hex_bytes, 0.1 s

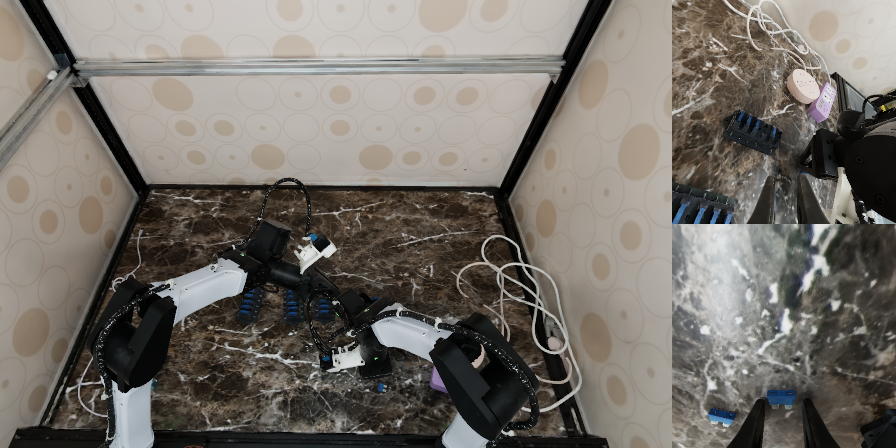R 73 915 302, 2 100 -1, -14 1 99, 28. L -12 790 428, 89 43 -12, 17 -56 -81, 15. Camera 929, -1 79 62, 100 1 0

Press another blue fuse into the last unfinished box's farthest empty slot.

8048048017F57FD806D16800800800800800800D57
